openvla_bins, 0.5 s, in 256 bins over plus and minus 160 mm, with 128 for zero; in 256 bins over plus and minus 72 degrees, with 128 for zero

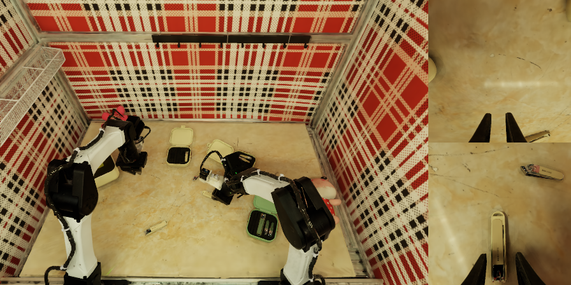R 9 202 943, -46 39 80, 41 -70 58, 32. L -301 115 937, -2 65 76, 100 4 -1, 15. Camera 883, 1 -64 -76

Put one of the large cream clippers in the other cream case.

128 128 128 128 128 129 93 128 128 128 128 128 128 40
